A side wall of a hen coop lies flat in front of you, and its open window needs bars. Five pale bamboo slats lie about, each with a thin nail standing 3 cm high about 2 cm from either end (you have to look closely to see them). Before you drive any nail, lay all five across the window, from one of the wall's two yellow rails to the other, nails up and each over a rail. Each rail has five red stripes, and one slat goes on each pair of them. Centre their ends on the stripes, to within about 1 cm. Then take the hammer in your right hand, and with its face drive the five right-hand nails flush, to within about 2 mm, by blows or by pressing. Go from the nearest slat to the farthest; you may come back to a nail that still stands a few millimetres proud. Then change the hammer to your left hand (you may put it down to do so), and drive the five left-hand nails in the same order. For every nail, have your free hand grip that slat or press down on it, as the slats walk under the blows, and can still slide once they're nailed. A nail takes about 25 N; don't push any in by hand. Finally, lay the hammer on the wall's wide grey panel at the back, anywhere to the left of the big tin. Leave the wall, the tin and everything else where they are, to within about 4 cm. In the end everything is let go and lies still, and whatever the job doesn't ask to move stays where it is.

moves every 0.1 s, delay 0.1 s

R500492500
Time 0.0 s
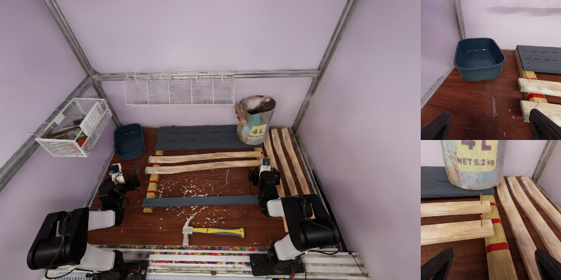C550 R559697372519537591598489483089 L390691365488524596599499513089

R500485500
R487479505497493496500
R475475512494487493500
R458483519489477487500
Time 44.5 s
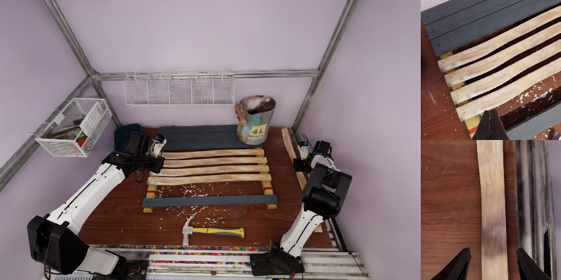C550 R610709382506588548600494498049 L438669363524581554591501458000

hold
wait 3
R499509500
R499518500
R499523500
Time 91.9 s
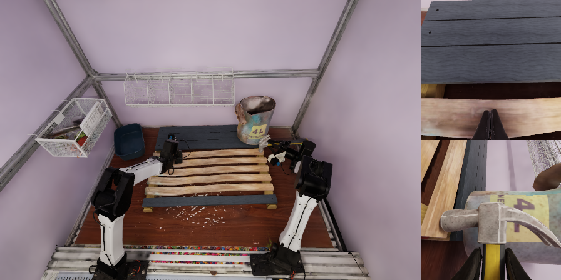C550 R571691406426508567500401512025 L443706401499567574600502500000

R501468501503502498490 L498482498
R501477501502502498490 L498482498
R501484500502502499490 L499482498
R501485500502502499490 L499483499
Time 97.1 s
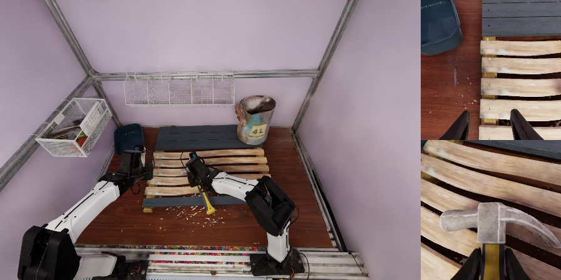C550 R473699366468576557591509539025 L418683363500574567600501500045

R498493509503502502490
R498494504
R498497501
hold
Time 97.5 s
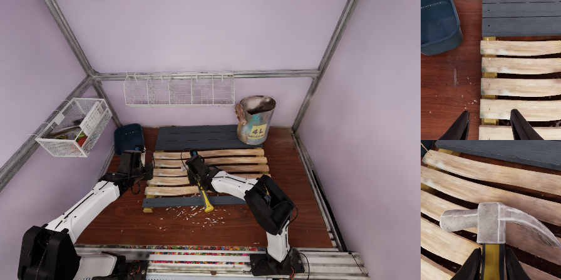C550 R472697369468573560592509538025 L418683363500574567600501500045

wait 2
R500509499
R501518500
R501524500
R503530498
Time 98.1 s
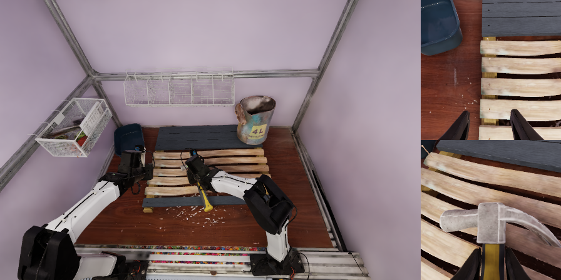C550 R472698370467572561592510538025 L418683363500574567600501500045

R505526495
R505520494
R505512495
R504509496
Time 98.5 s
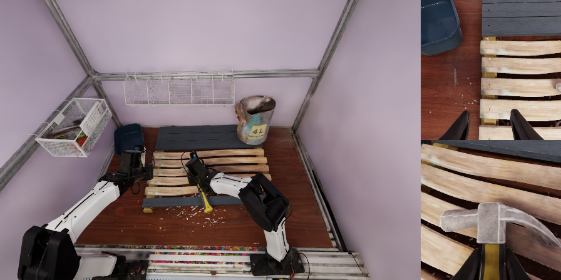C550 R471703370468573561592509538025 L418683363500574567600501500045

R505509495
R505510494
R505510494498499499521
R503506496498499500521
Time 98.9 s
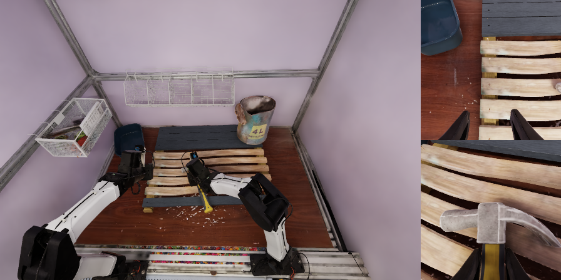C550 R472704369468572561592509538025 L418683363500574567600501500045

R501501498499499500519
R506507492496499497500
R507505489494499495500
R507500489494499495500
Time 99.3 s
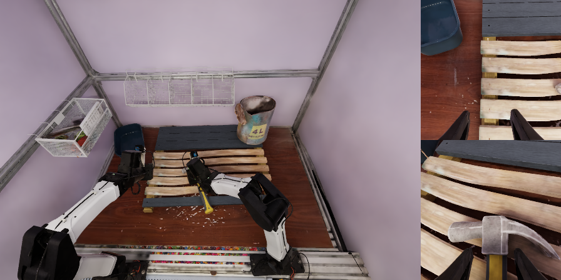C550 R471701372465568564592512538044 L417683363500574567600501500045

R505487488494499495500
R504475489494499495500
R506465488494499495500
R509464486493499494500
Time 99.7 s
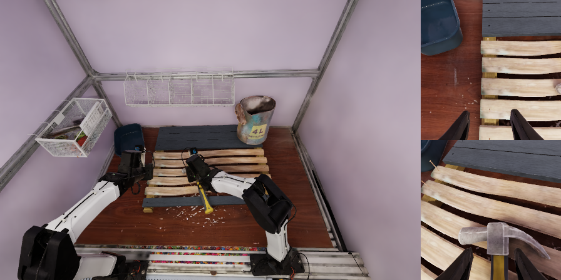C550 R469691373463566566592513538044 L417683363500574567600501500045

R523474480492501492496
R535485476491503490500
R555498471491507489487 L502500500
R571506470492510488489 L504500500499499500500
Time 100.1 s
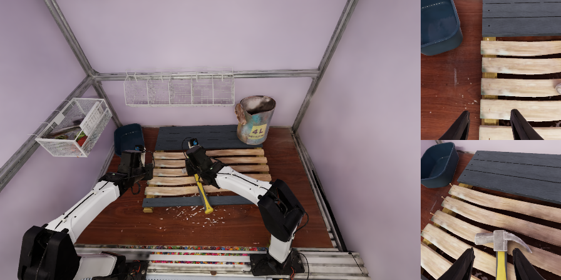C550 R472677371463564567592514537039 L417683364500574567600501500045

R586520466492513487483 L528504502497494501500
R591525466493514488489 L551508504495489502500
R591534467493515488484 L572511507493485502500
R589540469494514489489 L572514507493480503500
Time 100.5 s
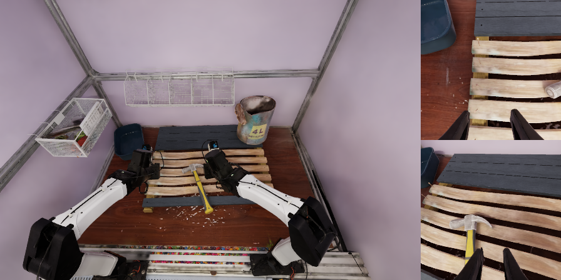C550 R500675363476564573597510522016 L433684365497576565600502502045

R585549472494513489483 L564514505496477504500
R581555473494512490489 L560514503499476506500
R570555477495510491500 L559515501503477508500
R559554479496507491500 L559515501505478510500
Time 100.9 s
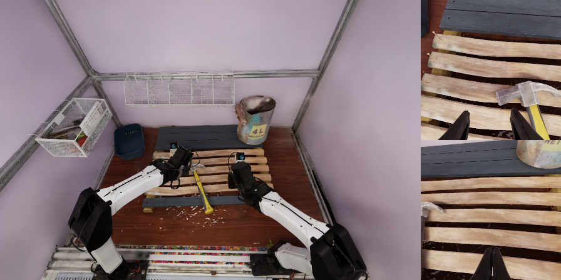C550 R528687357493565575600506504000 L459688369485576563598504518045

R534545485496502493500 L541520498505482510500
R515537489495499495500 L523525496504485510500
R501524492495496497500 L501525494501489509500
R498521492494496497500 L492520498500492507500
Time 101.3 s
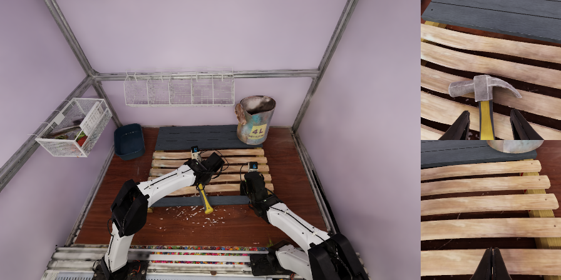C550 R537694355500563577600503498000 L475693368476572565596506528045

R498522488491496496500 L491513498500495506500
R499524486490496496500 L493508498500497505500
R501526485489496495500 L493508498499498506500
R501526485489497495500 L494509497498498506500
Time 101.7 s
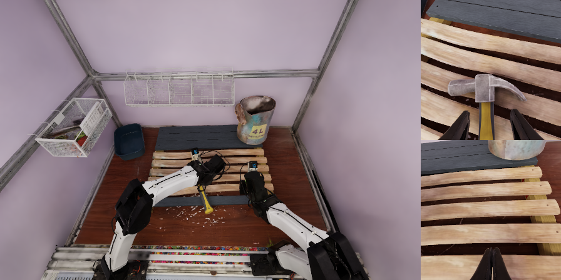C550 R536693356499561579600504499000 L474695368472571565594507533045

R501524486489497496500 L494509497498499506500
R501519488491498497500 L494510497498499506500
R501512491494498498500 L495508497498499505500
R501507494497499499500 L497507497498499504500
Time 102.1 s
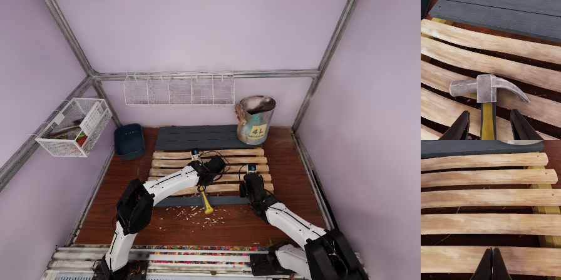C550 R537698354499567575600501501000 L473696368470570565594509533045

R500503497 L498503498
hold
R500498501 L502496501
R500498502 L502496501
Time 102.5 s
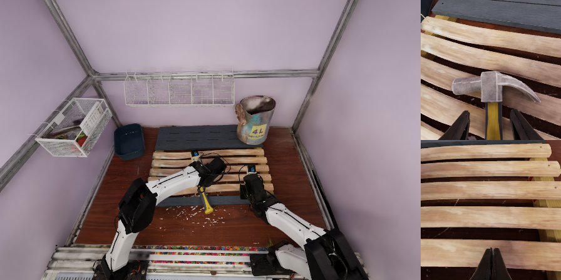C550 R537700353499569573600500502000 L472698368467570563593513534045

R499498502 L502498501
R500498502
R500498502
R500498502
R500498501
R500498501
R500498501
R500498501 L499508500
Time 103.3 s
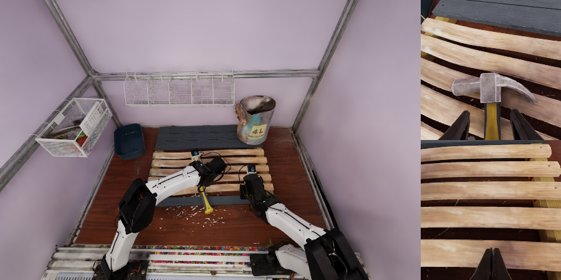C550 R537700353499569573600500502000 L472697368467570563593512534045

L499517500
L499524500
L498530499
L499524499
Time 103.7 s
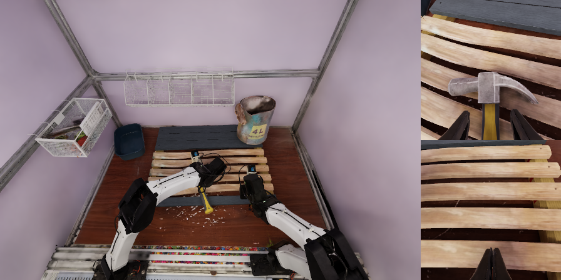C550 R537700353498568573600500502000 L472700368468570564593511534045

L499517499
L499509500
L499507499
L498508498
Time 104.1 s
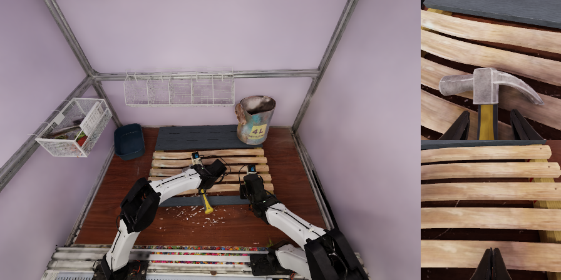C550 R537700353498568573600500502000 L473703368468570564593511534045

L497508498
L497507498
L498505499
L499502500500501500460
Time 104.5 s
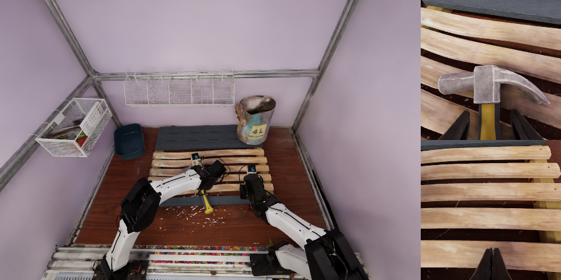C550 R537700353498568573600500502000 L472705368468570564593512534045

L500501500500501499460
L499500500500501500476
L500500500500500499476
L500499500499500499476
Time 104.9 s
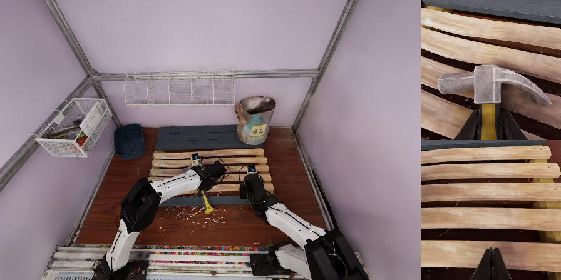C550 R537700353498568573600500502000 L472705368468570564593512534025

L500498500
L500492500
L500487500
L501472500
L501456500501499498490
L496446498507496494490
L490437498516492490490
L480433495527486482490
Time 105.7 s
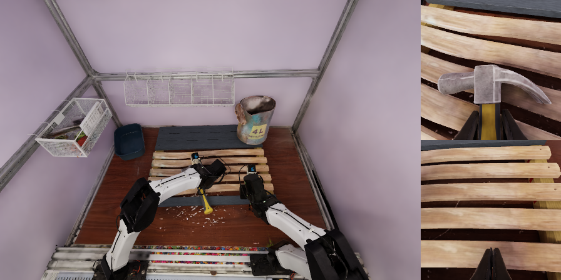C550 R537700353498568573600500502000 L471703366467573560593514534025

L472428493537481475490
L466426495546477470490
L466427499551474467490
L466429501553473465490
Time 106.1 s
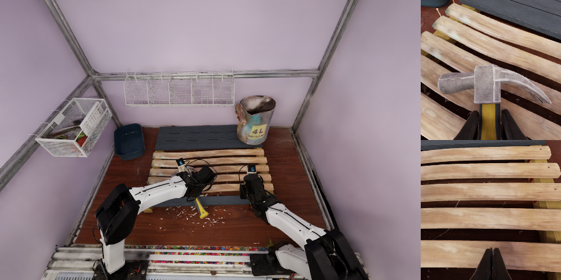C550 R537700353498568573600500502000 L458697357468564570586488550025

L465431500553473463490
L463431498554473462490
L461431496554472461490
L460431496554471460490
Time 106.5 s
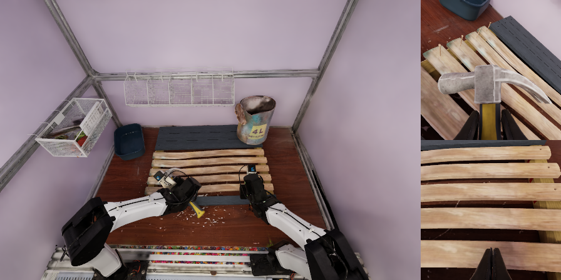C550 R537700353498568573600500502000 L447692353468549581570454555025

L460432494554471459490
L459435493554470459490
L456438491554469459490
L463449492548473464490
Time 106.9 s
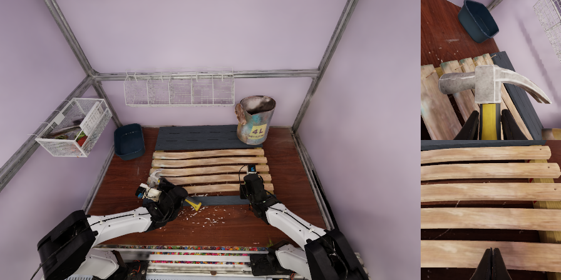C550 R537700353498568573600500502000 L435686349461527588541420543025

L470461493541477468490
L482470497532483475490
L491478500524488480490
L496480501518491485490
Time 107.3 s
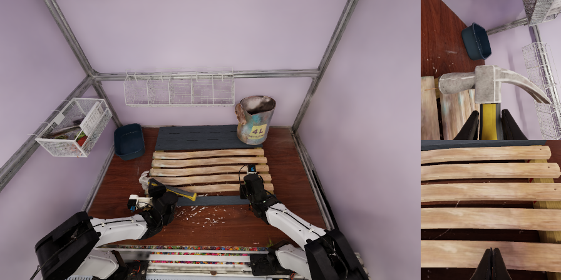C550 R537700353498568573600500502000 L427683347450512586518405524025

L497478501515493488490
L498476501513494489490
L498477501511495490490
L498479501510495492490
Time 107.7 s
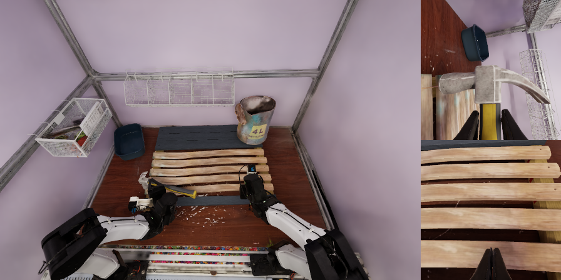C550 R537700353498568573600500502000 L427683347448510585512403519025

L498480501509496492490
L499480501509496493490
L500483502507497494490
L501486502506498495490
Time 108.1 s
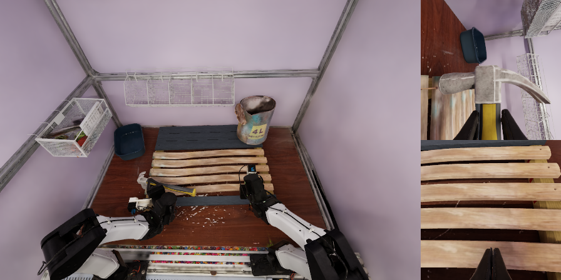C550 R537700353498568573600500502000 L426681346446508584509402515025

L502490503503500497490
L502496502
L502500502
L502502502
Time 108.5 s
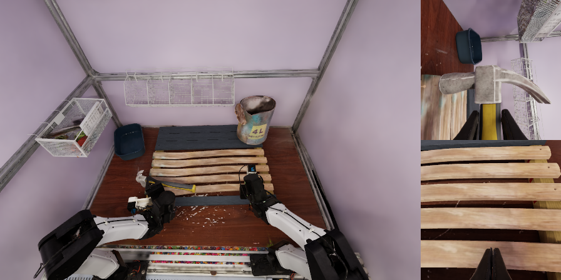C550 R537700353498568573600500502000 L426678347444506583504401510025

L502502501
L502502501
L502502501
L502502501
L502502501
L502502501
L501502501
hold
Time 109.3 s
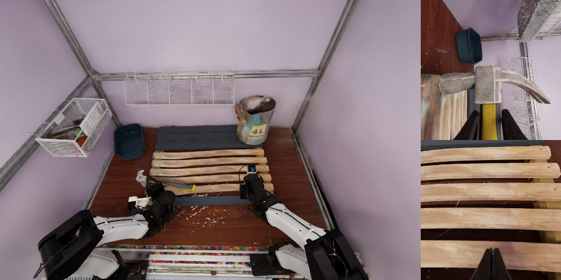C550 R537700353498568573600500502000 L426678347445506583505401511025

hold
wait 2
R500507500 L500505500
R500514500 L501510500
R500521498498500499500 L501514500
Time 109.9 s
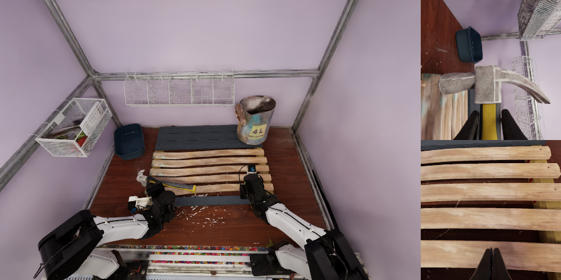C550 R537700353498568574600500502000 L426678347446507584505401511025

R502526494495500498500 L501517499
R503526490493500498500 L500518498
R504524487492500497500 L498518497
R505527483490499497500 L497522496
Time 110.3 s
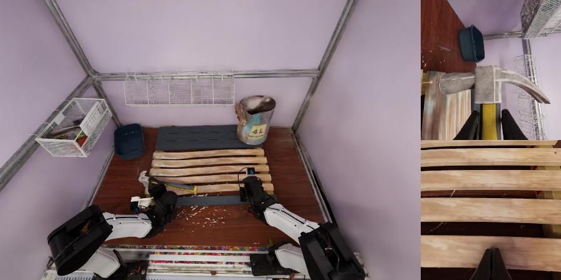C550 R537705352499570571600499502000 L427682348446507584506401512025

R507534477486499496500 L497524496
R510544466481499494500 L497532495495503502490
R513554456475498492500 L497539493490505506490
R514554456475498492500 L496554490482509510490
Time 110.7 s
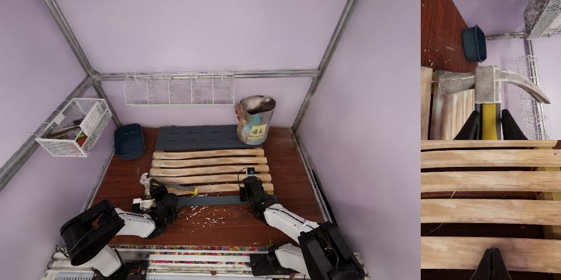C550 R537705352499569572600499502000 L427685348445506583505401511025

R513552456475498492500 L494570486476512514490
R513550457476498492500 L494574485474513514490
R513550457476498492500 L494576484473514515490
R513550457476498492500 L494577484472514514490
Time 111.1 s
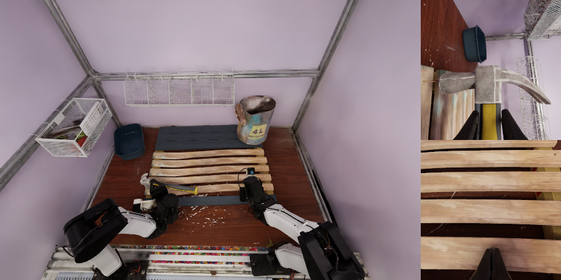C550 R537705352499569572600499502000 L427686348444506583505401510025

R513550457476498492500 L493579483471515515490
R513550457476498492500 L492581482470515515490
R513550457476498492500 L492582480470515515490
R513550457476498492500 L491583479469515515490
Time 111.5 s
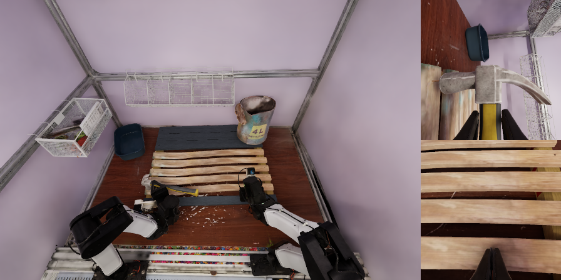C550 R537705352499569572600499502000 L428690348446507584507401512025

R513550457476498492500 L490582478469515515490
R513550457476498492500 L489583477468515515490
R513550457476498492500 L489584476468515515490
R513550457476498492500 L487588472465515516490
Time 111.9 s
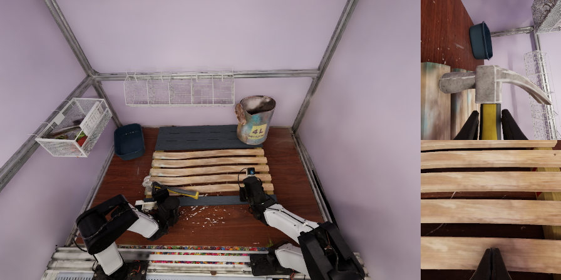C550 R537705352499569572600499502000 L428693348447508584508401515025

R513550457476498492500 L484593469461516518490
R513550457476498492500 L484591469462516518490
R513550457476498492500 L484591469462516518490
R513550457476498492500 L485588471463515517490
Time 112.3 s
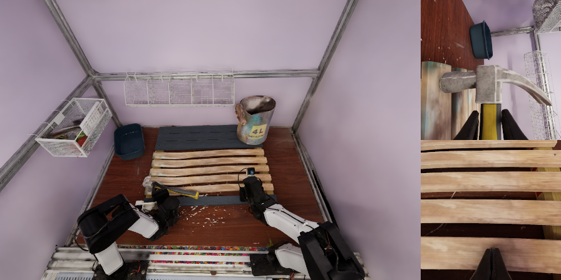C550 R537705352499569572600499502000 L428693348447508585507401514025

R513550457476498492500 L486585472464515517490
R513550457476498492500 L489569478471512514490
R513550457476498492500 L493552485479509511490
R509535471483499495500 L494534489487505507490
R504520485491499497500 L496518493494502503490
R501504495497500499500 L494501493498499501490
R498489504502500501500 L494483495503496498490
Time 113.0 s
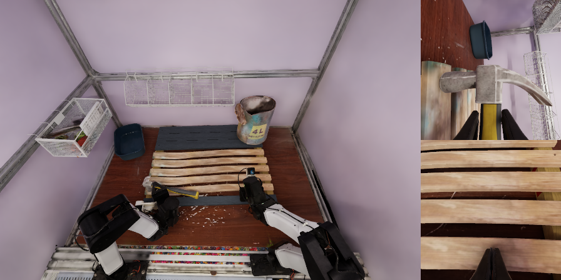C550 R537705352499569572600499502000 L428693348447508585507401514025

R498484504 L495474495502497498490
R498478504 L496465496503497498490
R498482504 L496469496502497499490
R499491501 L495479495
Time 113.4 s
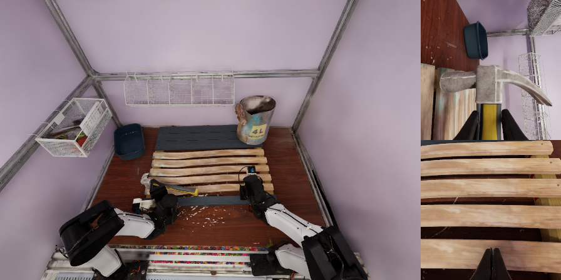C550 R537701353499568574600500502000 L428685348448507585504401511025

L495493494498497503490
L496499495498498502490
L497500495
R499498501 L497498496
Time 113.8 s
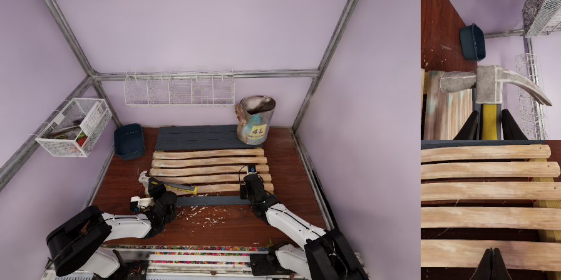C550 R537700353499568573600500502000 L427682348447508584506401513025

R499498502 L498496497502498499490
R499497502 L498496497503498498490
R499498502 L498496497503498498490
L498496498503498498490
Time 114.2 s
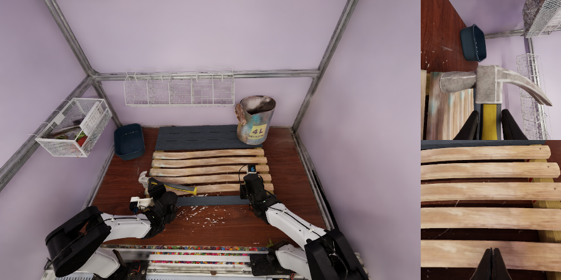C550 R537700353499568573600500502000 L427682348447508584507401514025

L498497498502498499490
L498498499
hold
hold
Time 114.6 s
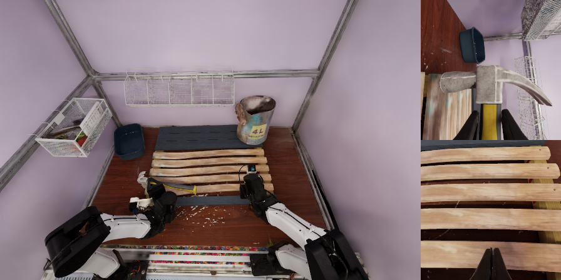C550 R537699353499568573600500502000 L426681347445507583505401512025

hold
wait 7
R500498503 L500498503
R500495506 L500494506500499500490
R500495527 L501493530500496499490
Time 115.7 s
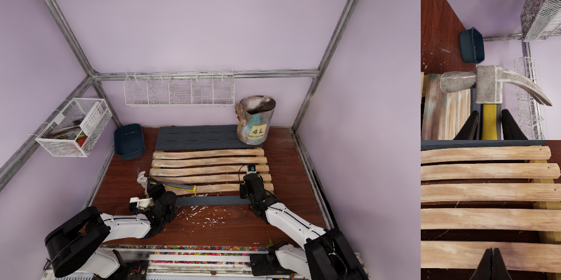C550 R537699353499568573600500502000 L426681347445507583505401512025

R501497546 L502493553500492497490
R501505541 L503501550499493498490
R499508525 L505515533497498500490
R497504508503497502500 L504520511495502501490
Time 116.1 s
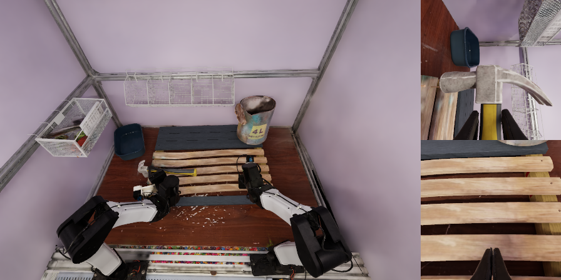C550 R537700364501570571600499499000 L425677360437506577500400508025

R497501504502497502500 L504516505496502501490
R499502501 L505510504498503500490
R500504500 L505508504
R500504499 L505508504
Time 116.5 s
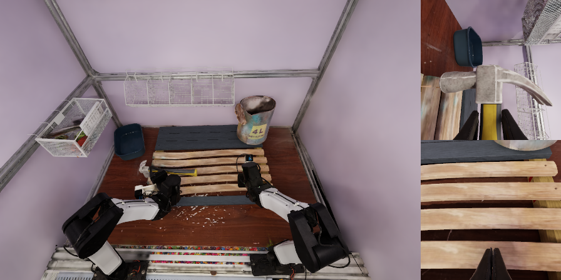C550 R536700366500568573600500501000 L425679361437507577501401510025

R501504499 L505508504
R501504499 L504507504
R501504498 L503504503
R500505497 L502500502
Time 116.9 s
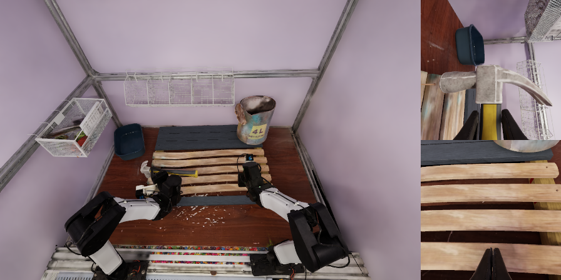C550 R536700367498568573600501502000 L426681361438508578502401512025

R500504497
R500502498 L500498500
hold
hold
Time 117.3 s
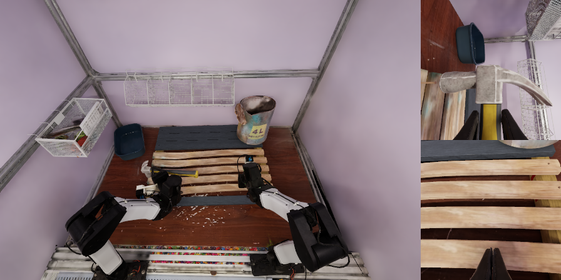C550 R536701366498569573600501502000 L427682362439509579502401512025

hold
R500507500 L500503500
R501514500 L500507501
R502520496497500499500 L500510501
R503520492495500498500 L500512500
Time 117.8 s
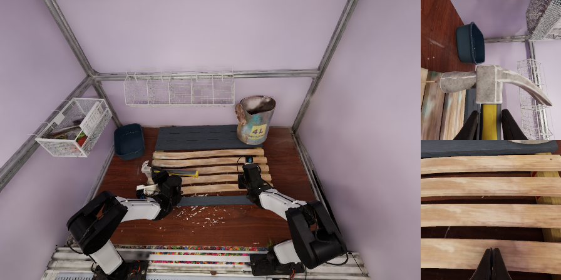C550 R537705365498570571600500502000 L427683362439508579501401512025

R503518490494500498500 L500515499
R505525483490500497500 L499518499
R507536474484499495500 L498532496493502503490
R510546464479499494500 L497545493487505507490
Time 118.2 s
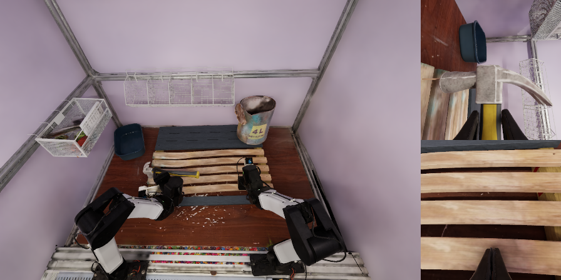C550 R536705365498569572600500502000 L427685363438508578500400510025

R511552457475499493500 L497566488477509511490
R513559451472499492500 L495585483469512514490
R514557452472499492500 L495589482466514515490
R514557452472499492500 L494594481465514515490
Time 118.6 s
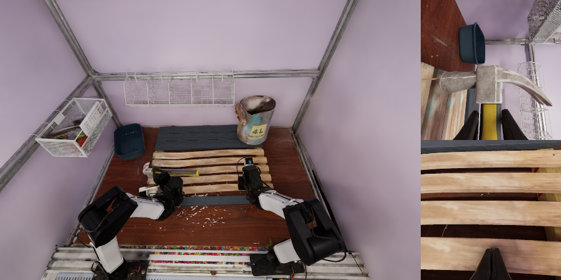C550 R536705366498568573600500502000 L427686363437506577499400507025

R514555452473499492500 L494596480464515515490
R514555452473500492500 L493598479463515515490
R514554452473500492500 L492599477462516515490
R514555452473500492500 L492600475461516515490
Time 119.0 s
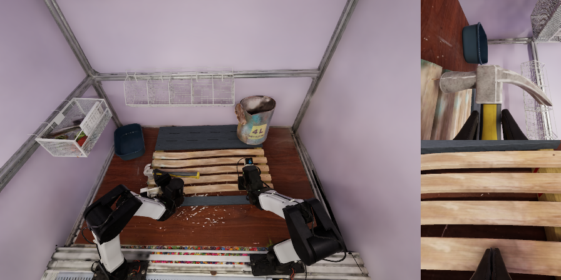C550 R536705366498568573600500503000 L427689363437507577500400509025

R514555452473500492500 L491601473460516515490
R514555452472500492500 L490602471459516516490
R514555452472500492500 L488603469459516515490
R514555452472500492500 L487605467458515515490
